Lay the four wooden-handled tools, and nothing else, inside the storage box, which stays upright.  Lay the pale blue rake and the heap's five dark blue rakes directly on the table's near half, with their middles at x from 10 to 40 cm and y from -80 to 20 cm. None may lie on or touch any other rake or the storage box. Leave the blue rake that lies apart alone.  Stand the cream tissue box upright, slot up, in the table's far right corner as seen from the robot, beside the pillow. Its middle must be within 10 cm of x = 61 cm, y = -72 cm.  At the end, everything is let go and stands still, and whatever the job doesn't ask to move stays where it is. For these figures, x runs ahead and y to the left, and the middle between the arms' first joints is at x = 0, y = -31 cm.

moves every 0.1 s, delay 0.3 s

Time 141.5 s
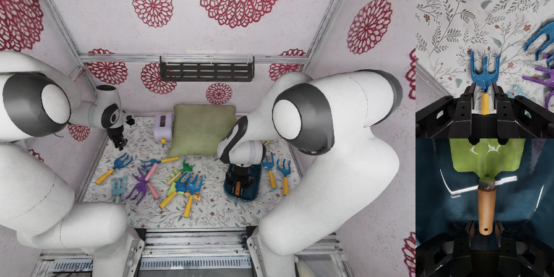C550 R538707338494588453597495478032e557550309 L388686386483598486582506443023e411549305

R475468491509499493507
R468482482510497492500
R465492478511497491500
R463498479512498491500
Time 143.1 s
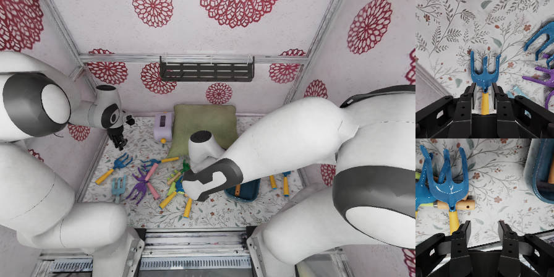C550 R497689327503599488598495480040e559545282 L388686386483598486582506443023e411549305

R474515495505500500500
R475515493504500500500
R477514493503500500500
R481512495
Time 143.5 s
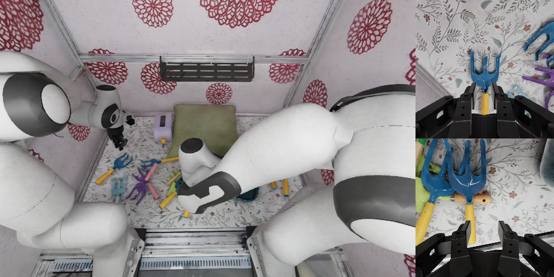C550 R489689325501600495598498479040e557545281 L388686386483598486582506443023e411549305

R485512497
R489513498
R491515499501500500500
R491516499
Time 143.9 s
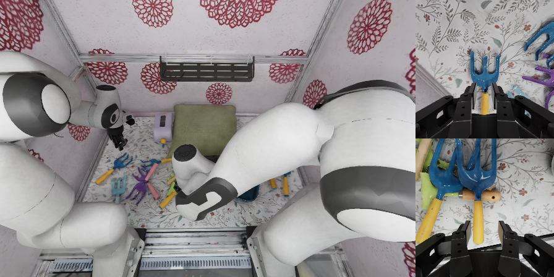C550 R484691323500600498598499479040e554546285 L388686386483598486582506443023e411549305

R492516499
R493513499
R493510499
R493508500
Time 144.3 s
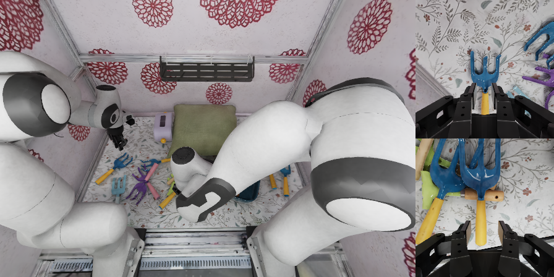C550 R483693323500600499598500479040e552546287 L388686386483598486582506443023e411549305

R493506500
R494506501
R494506500
R495506500
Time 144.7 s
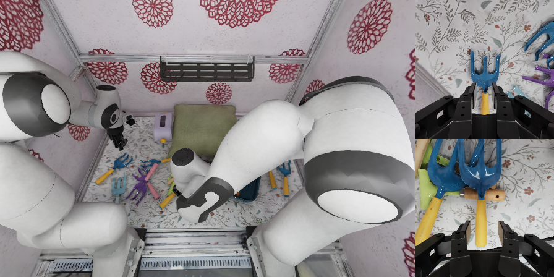C550 R482695323500600499598500479040e550547289 L388686386483598486582506443023e411549305

R496505499
R498503500
hold
hold
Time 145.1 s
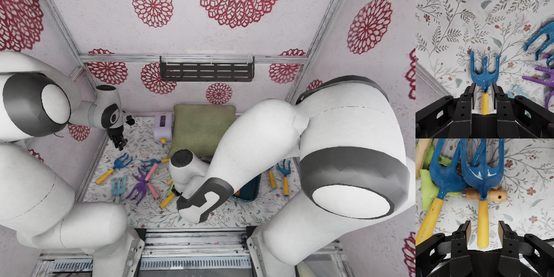C550 R481696323500600500598500479040e549547290 L388686386483598486582506443023e411549305

R501498500
R501498500
R501498500
R501498500
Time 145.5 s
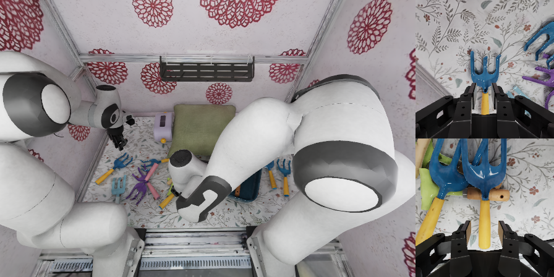C550 R481697323500600499598500479040e548547292 L388686386483598486582506443023e411549305

R501498500
R501498500
R501498500
R501498500
R501498500
R501498500
R501498500
R501498500
R502498500
R502499499
R502500499
R503501499
R503501499
R502500499
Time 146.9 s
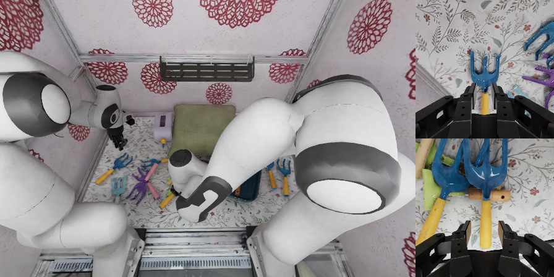C550 R480696323500600499598500479040e548547292 L388686386483598486582506443023e411549305

hold
hold
hold
hold
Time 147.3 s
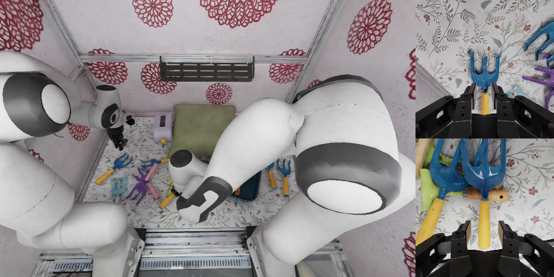C550 R481696323500600499598500479040e548547291 L388686386483598486582506443023e411549305

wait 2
R499511500
R499521500
R499529500
R497535500
R496537500497501502500
R494536500497501502500
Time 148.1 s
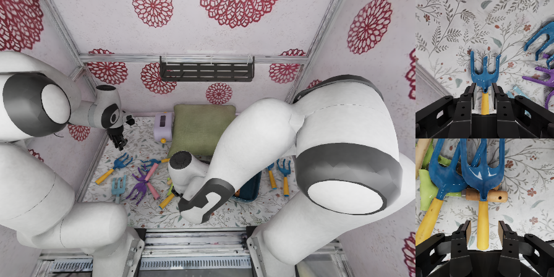C550 R482697323501600502598499480040e548547292 L388686386483598486582506443023e411549305

R493527499497501502500
R491519499497501501500
R490512500
R489508502
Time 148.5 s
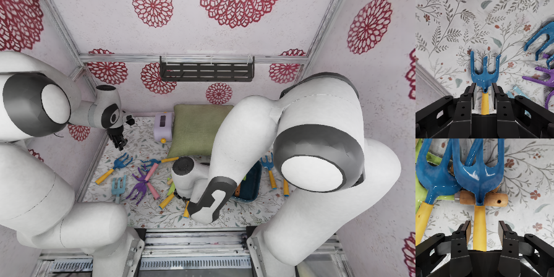C550 R483704323501600502598499479040e544550299 L388686386483598486582506443023e411549305

R491508503
R492508502
R493509502498500501460
R495508500498500501460
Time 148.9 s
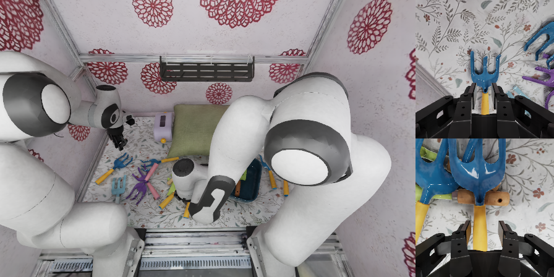C550 R483706322501600501598499479040e542551302 L388686386483598486582506443023e411549305

R496506500499500501462
R498503500499500500477
R500500500500500500479
R501499500500500500479
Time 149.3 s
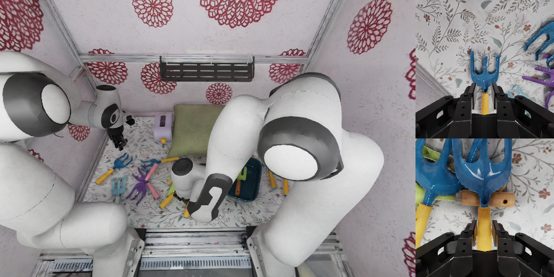C550 R481708323500600500598500479022e540552304 L388686386483598486582506443023e411549305

R501499500500500500479
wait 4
R508497498
R515495497
R519484500500499499490
R522472502500498498490
R532471513499494495490
R540471524500491493490
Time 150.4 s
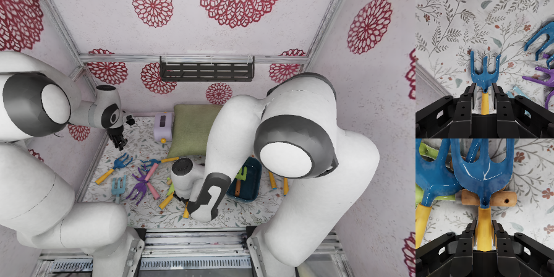C550 R481708323500600499598500479020e540552304 L388686386483598486582506443023e411549305

R546476531500490492490
R537482523500493494490
R537488522498493495490
R538492522496491494490
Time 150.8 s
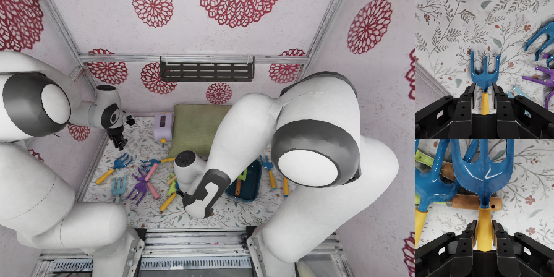C550 R487704326505600496599495485020e545549300 L388686386483598486582506443023e411549305

R541493524495490494490
R535493522496492494490
R525500518497494496490
R516507513499496497490
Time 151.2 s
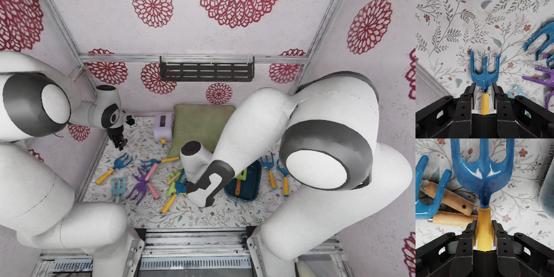C550 R497702333511599494599489494020e548548298 L388686386483598486582506443023e411549305

R511512509499496497490
R508516506499497498490
R505516506
R502515505
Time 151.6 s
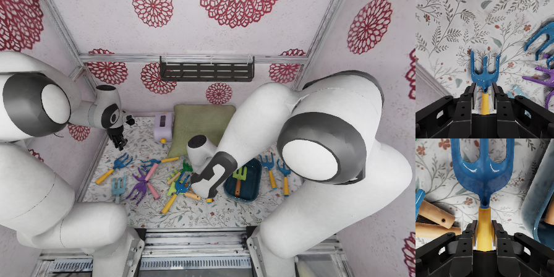C550 R504703338515599492599485500020e549548301 L388686386483598486582506443023e411549305

R501513505
R500511505
R499510505
R499510504
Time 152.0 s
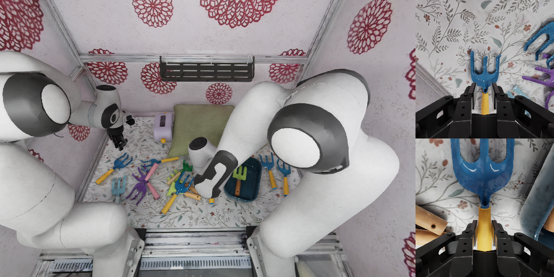C550 R506707339517598491599483502020e548550306 L388686386483598486582506443023e411549305

R499507504
R499504504
R499502504
R499500504
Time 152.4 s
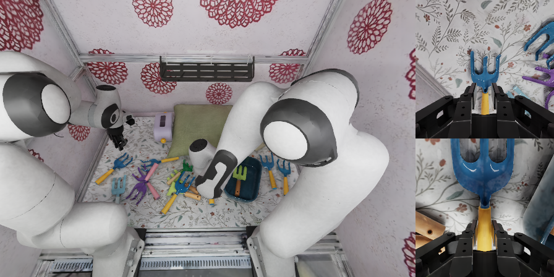C550 R507710339517598491599483502020e546551309 L388686386483598486582506443023e411549305

R499500503
R499500503
R499500503500500500514
R499500502500500500513
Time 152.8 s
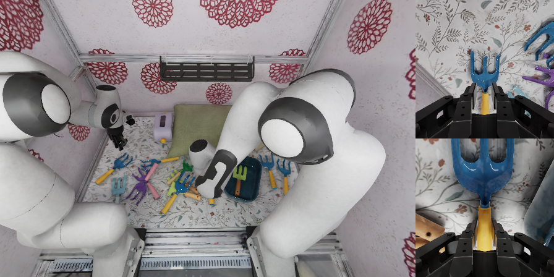C550 R507711339517598490599483502020e546552310 L388686386483598486582506443023e411549305

R500500501500500500513
R501500501500500500507
hold
hold
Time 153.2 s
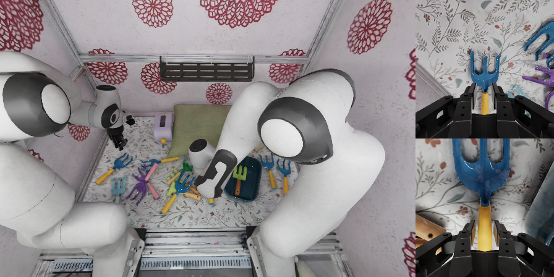C550 R506711340516598491599484502030e546552310 L388686386483598486582506443023e411549305

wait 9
R497488499
R494476500
R479466495503505502506
R467457492506510504506
R459462486508513506505
R457470481509515506500
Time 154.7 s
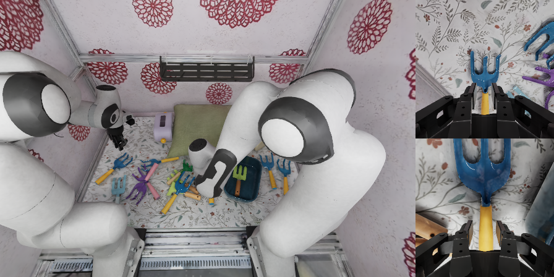C550 R505710340516598490599484501034e546552309 L388686386483598486582506443023e411549305

R462480479508514506500
R461488478506515507500
R460492479506516508500
R463494482505515508500
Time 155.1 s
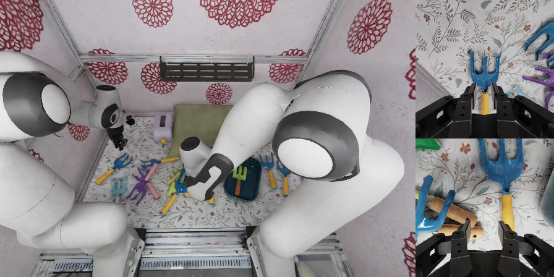C550 R493702337510599496599490489040e547549301 L388686386483598486582506443023e411549305

R460495481504515509500
R458497481503515509500
R458498482503514509500
R461500483502512508500
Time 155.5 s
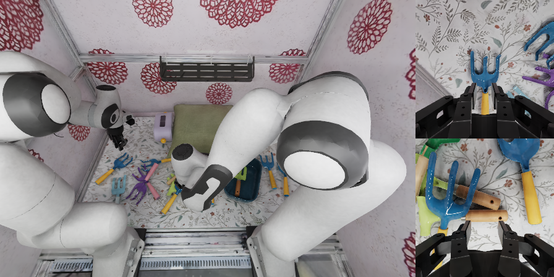C550 R482699332501600502596499473040e546549299 L388686386483598486582506443023e411549305

R466501486501510507500
R472501490500509505500
R477501493500507504500
R481500495500506504500
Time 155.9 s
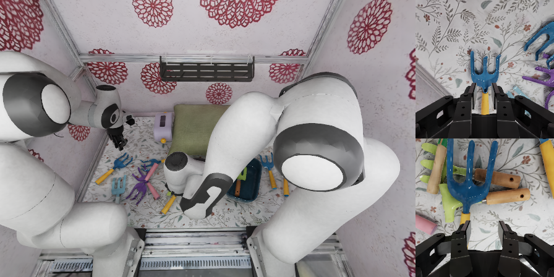C550 R471698326493600506591509460040e544550299 L388686386483598486582506443023e411549305

R485500496501505503500
R487500496501504503500
R487500496501504502500
R486499495500504503500
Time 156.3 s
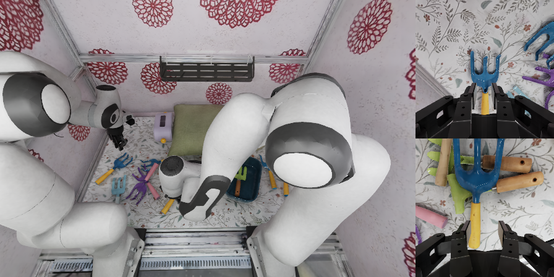C550 R465698324489599507588513454040e541551301 L388686386483598486582506443023e411549305

R486499495500503503500
R487499496500503502500
R490500498
R493500499
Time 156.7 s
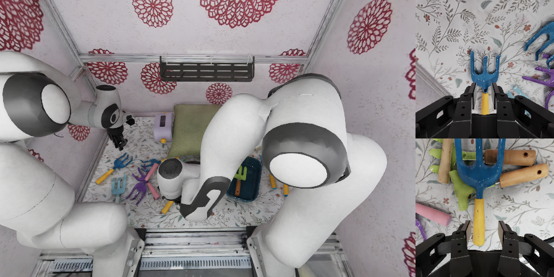C550 R462698323487599508586515451040e540551301 L388686386483598486582506443023e411549305

R494500499
R495499499
R495499499
R496499499
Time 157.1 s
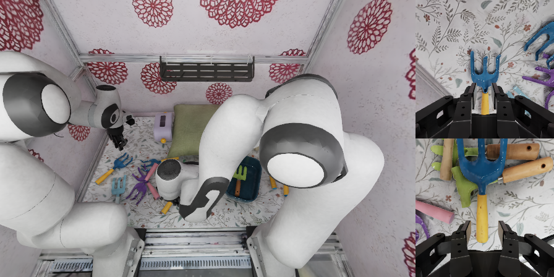C550 R461698322486599508585516449040e539552301 L388686386483598486582506443023e411549305

R497499499
hold
hold
hold
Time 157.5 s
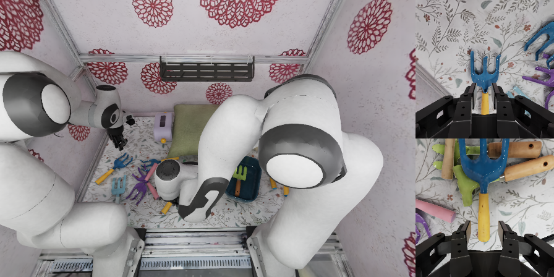C550 R460698322486599508584517449040e539552301 L388686386483598486582506443023e411549305

hold
R499510502
R496520503
R495526503
R493528502
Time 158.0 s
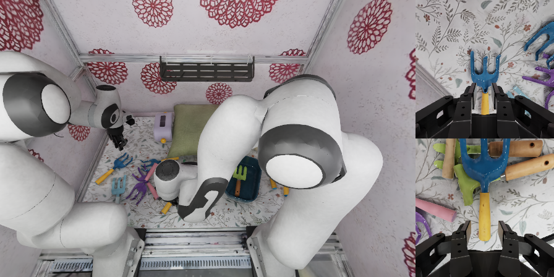C550 R459698322486599509584517449040e538552301 L388686386483598486582506443023e411549305

R492525501
R492520501
R492515501
R493512501
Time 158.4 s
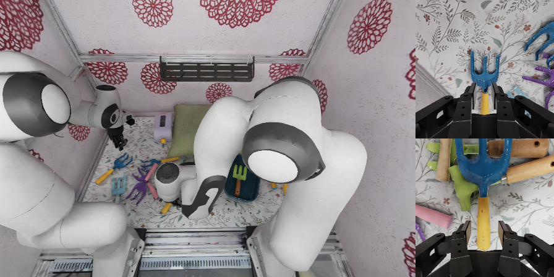C550 R459705323487599509584516449040e533555304 L388686386483598486582506443023e411549305

R494507500
R495503499
R496499499
R496497499
